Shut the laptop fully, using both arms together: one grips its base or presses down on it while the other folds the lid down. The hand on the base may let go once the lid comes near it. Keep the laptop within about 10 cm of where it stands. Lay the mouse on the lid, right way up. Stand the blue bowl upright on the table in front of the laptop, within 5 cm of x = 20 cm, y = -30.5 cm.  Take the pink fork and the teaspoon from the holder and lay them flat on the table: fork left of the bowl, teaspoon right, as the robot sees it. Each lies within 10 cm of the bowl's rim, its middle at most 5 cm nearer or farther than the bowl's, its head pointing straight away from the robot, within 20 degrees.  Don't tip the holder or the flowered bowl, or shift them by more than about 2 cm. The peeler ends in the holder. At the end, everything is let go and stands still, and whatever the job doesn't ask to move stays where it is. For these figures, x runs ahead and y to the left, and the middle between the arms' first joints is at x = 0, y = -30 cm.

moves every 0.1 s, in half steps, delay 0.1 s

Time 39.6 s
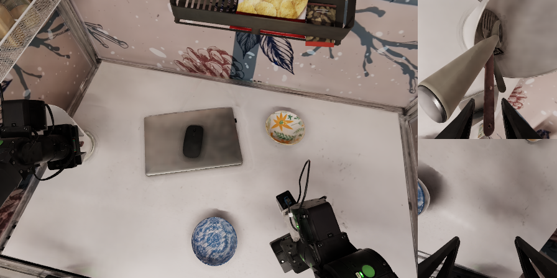C564 R553658262506595531589481541086 L415655320507588547489454588041

R569480542512490508500
R569480542513490505500
R568476546513490505500
R564472549515490505500
R544472548515490505500
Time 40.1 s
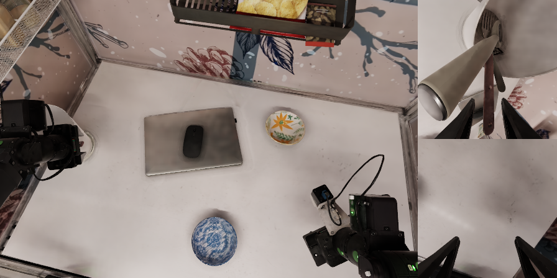C564 R569657265503595532591484538086 L415655320507588548489453588041

R535474545515488503500
R532476544515490503500
R532476544513492503500
R534476542513494501500
R525476539513494501500
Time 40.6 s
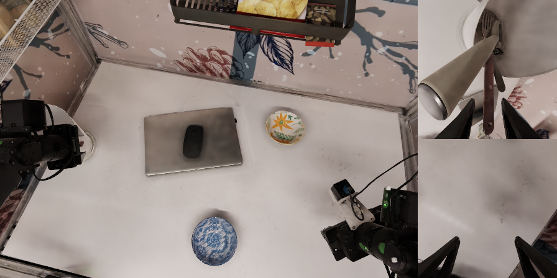C564 R578656268500594534591486538086 L415655320507588548489453588041

R522478536512494499500
R520480534512494499500
R520482534512496499500
R522480534512496499500
R522480536512498499500
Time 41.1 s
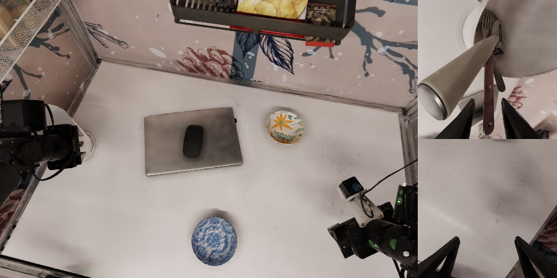C564 R581655269499594535591487539086 L415655320507588548489453588041

R518480535512496499500
R511482532510496500500
R507482531510496498500
R507482531510498498500
R507484529510498498500
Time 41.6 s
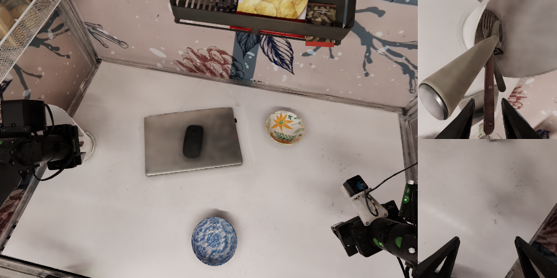C564 R583655270498593535591487539086 L415655320507588547489453588041

R506484527510498498500
R505486523510498498500
R504490518506498499500
R502494510
R501498506
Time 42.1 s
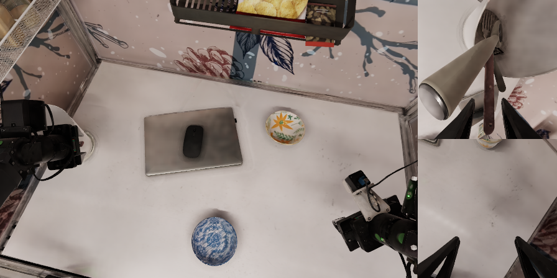C564 R584653273498592539591485539086 L415655320507588547489453588041

hold
hold
hold
L500500502498502500460
L500500502498502500460
L500500502500502500482
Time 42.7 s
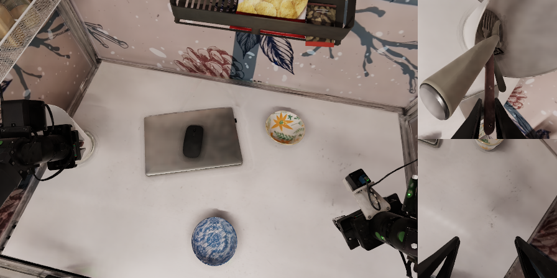C564 R584653274498592539591485539086 L415655320507588547489454588016

L500500502500502500488
L498500502500500500488
L498500502500500500488
L500496502498496500490
L500492500496492499490
L504486501491488498490
L507484503491484496490
L508486506487482495490
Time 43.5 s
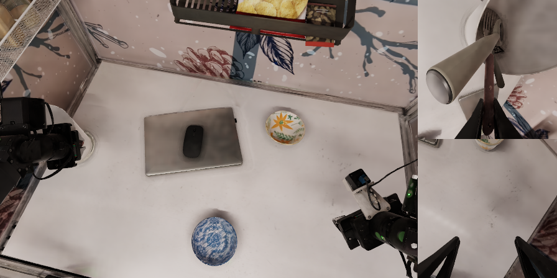C564 R584653274498592539591485539086 L416653319507589546488456589013

L506488507487480495490
L506486509482480492490
L510484508481480488490
L509478510478480484490
L510474510479482478490
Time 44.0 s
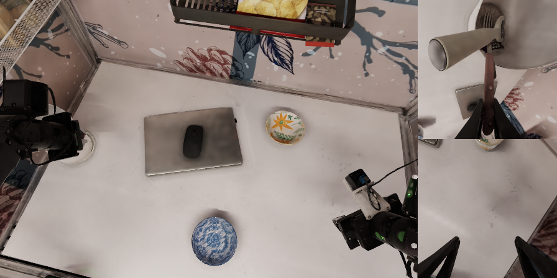C564 R584653274498592539591485539086 L418649322509592539478464591013

L509470510478482476490
L506468509480482474490
L502468510481482471490
L498466509483482471490
L497468505490482474490
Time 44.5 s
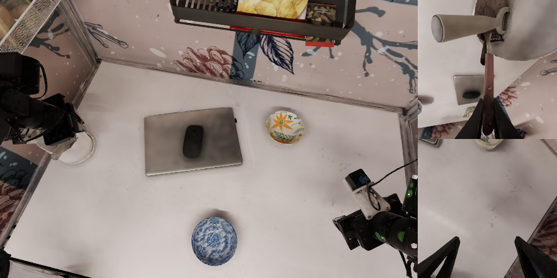C564 R584653274498592539591485540086 L420641326518593531466476591013

L499468504493482477490
L504470501498484480490
L507468505500486484490
L509472502501490487490
L510468500502494489490
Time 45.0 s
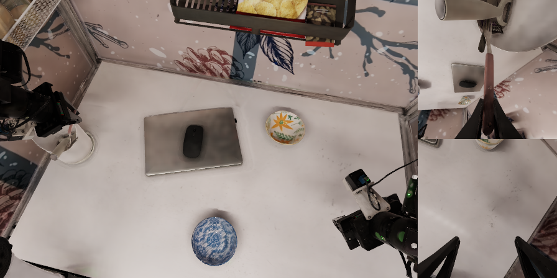C564 R584653274498592539591485540086 L421633328526591533458480588013

L514466497502498491490
L517464494502500491490
L518464490501502494490
L518462488499502494490
L524462486499504496490
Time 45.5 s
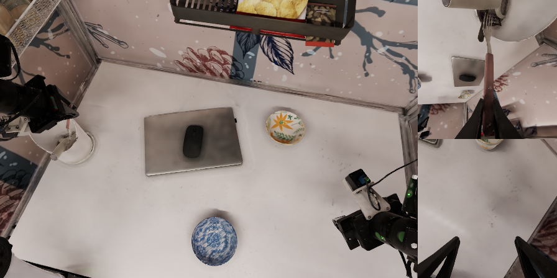C564 R584653274498592539591485540086 L422625327529588536457478588013

L526464486497504497490
L527470486495504497490
L527468486497504497490
L520484489495502495490
L510500491493498495490
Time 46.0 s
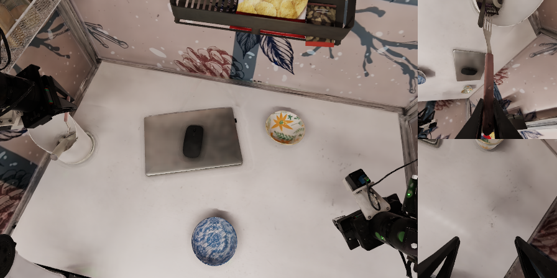C564 R584653274498592539591485540086 L427615325531587539461474588013

L505512497491498496490
L502514502493498497490
L503512503493498497490
L503510505495498497490
L503508505
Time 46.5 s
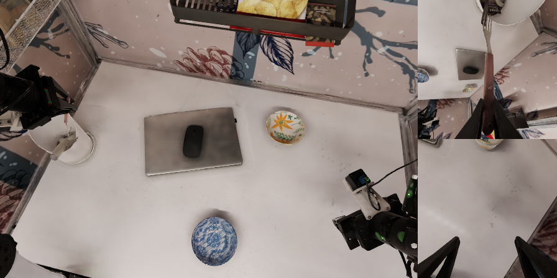C564 R584653274498592539591485540086 L428615324531587537461476589013

L503504503
hold
hold
hold
hold
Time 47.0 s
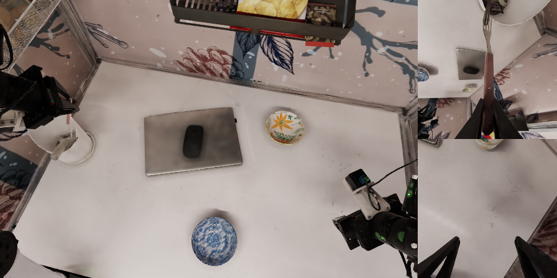C564 R584653274498592539591485540086 L428615324532588536460478589013

hold
hold
L515500484503504503490
L530500469505510505490
L541510448513520511490
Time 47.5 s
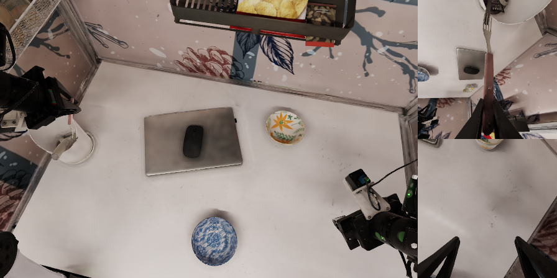C564 R584653274498592539591485540086 L430617324533588534462479590013

L539506436522528517490
L534516435527534521490
L528524444530540522490
L522534454532542524490
L519536459534542525490
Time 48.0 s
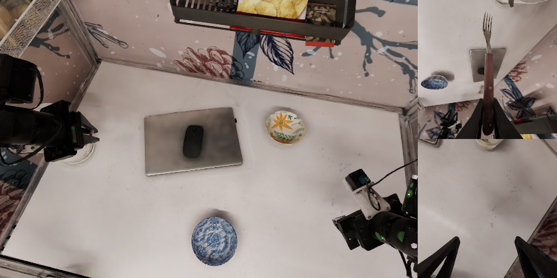C564 R584653274498592539591485540086 L440624308534588533482472594013

L522532460537544527490
L522528460539544526490
L522530462537544527490
L520532461537542527490
L520534463537542527490
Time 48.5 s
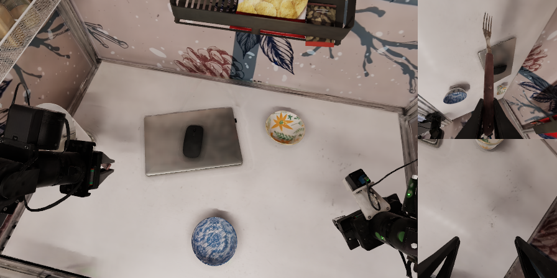C564 R584653274498592539591485540086 L447634295534587535513459590013

L520534461537542527490
L520534463537542527490
L521534465537540527490
L519534467536540525490
L519534467536538525490
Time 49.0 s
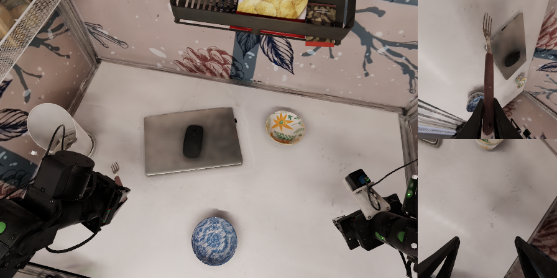C564 R584653274498592539591485540086 L454645282534586538544450574013

L519532467536538525490
L521532467536538525490
L522534468536536523490
L520534471536534523490
L522534470536534523490
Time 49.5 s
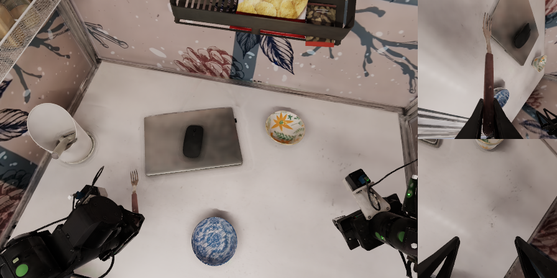C564 R584653274498592539591485540086 L460655269535585539570449549013

L522532472537534520490
L522532472537532518490
L522532472537532518490
L527530473538532516490
L529532473537532516490
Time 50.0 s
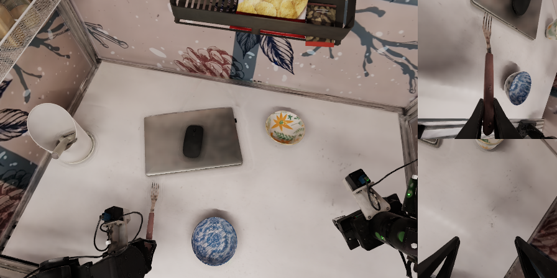C564 R584653274498592539591485540086 L466666257536584540587454518013

L528534477536528514490
L527536482534526513490
L518520498528514506490
L514518507525508501490
L513518513522506499490
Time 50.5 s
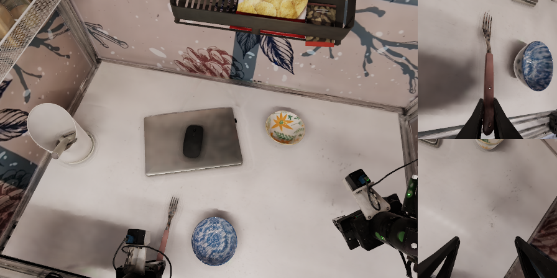C564 R584653274498592539591485540086 L471675248536583542593464492013

L510526510521508501490
L509522512519506502490
L509514514516506498490
L508508517516504496490
L506508517514502497490
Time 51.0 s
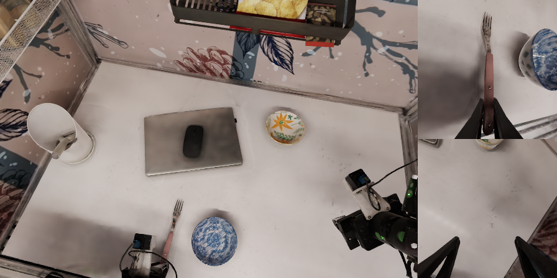C564 R584653274498592539591485540086 L472682247536582544593467486013

L504508518514502499490
L502510516513502501490
L499514515511502502490
L496512511509502502490
L494508510507502505490
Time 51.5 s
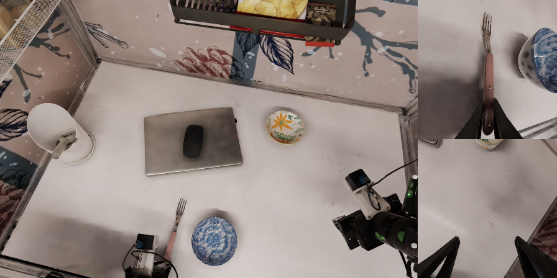C564 R584653274498592539591485540086 L473684248538580547592465484013

L490506509507502505490
L490506509505500505490
L490506509505500505490
L489506507506500507490
L489504507505500505490
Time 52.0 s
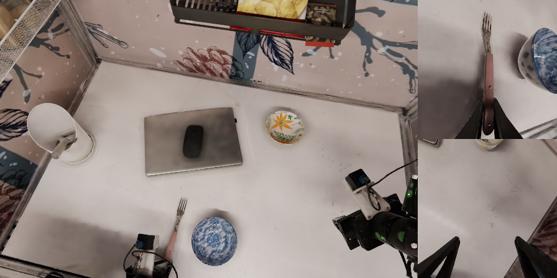C564 R584653274498592539591485540086 L473684248539579547592465483013

L491504506505500505490
L493502504
L495502503
L497500503
hold
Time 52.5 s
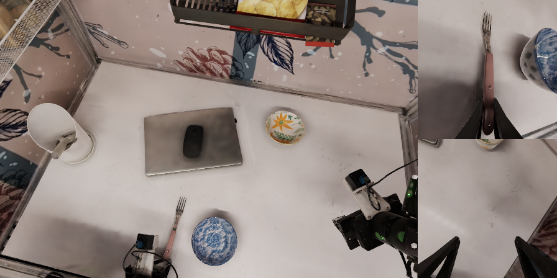C564 R584653274498592539591485540086 L472685249538579549593467482013

hold
hold
hold
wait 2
L502498500500500500520
L502500500500500500520
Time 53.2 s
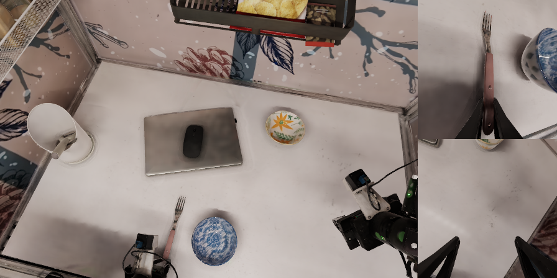C564 R584653274498592539591485540086 L472685249537579549593468482014

L502498500500500498516
L504496499
L504496499
L504496499
L504478501499496496500
L504458499497492497500
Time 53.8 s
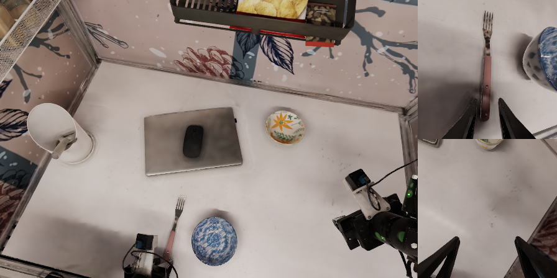C564 R584653274498592539591485540086 L472685249536579549593468482031

L496436511497480495500
L488422521494470491500
L466440540492460494500
L445460556493452495500
L436474562491448498500
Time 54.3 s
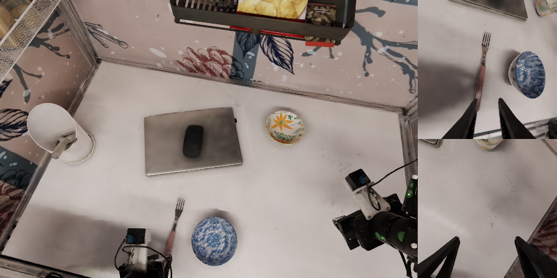C564 R584653274498592539591485540086 L471674252535578552592462496031

L439476559491448496500
L447470557490450492500
L451470556489452488500
L453470554487452487505
L457470553487454487505
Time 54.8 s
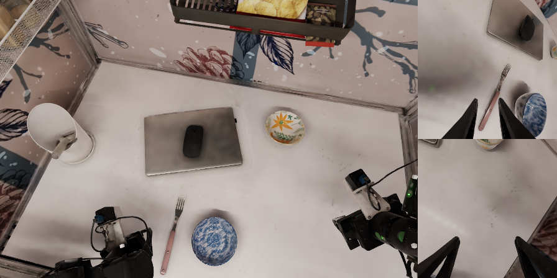C564 R584653274498592539591485540086 L458669266517580558586460531032

L459470552487456487500
L461470552489456486500
L461472552489456486500
L463472554488456484500
L463472555488456484500
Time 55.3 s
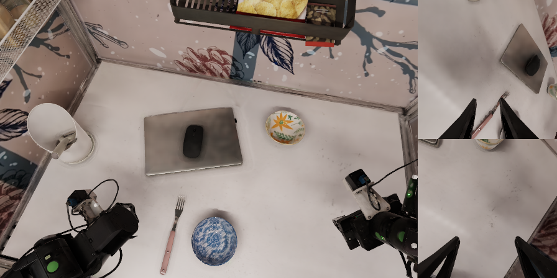C564 R584653274498592539591485540086 L447664279502582557567457560036

L465472555488456484500
L465472555490456484500
L465472555490454484500
L463472555490452484500
L463474555490452482500
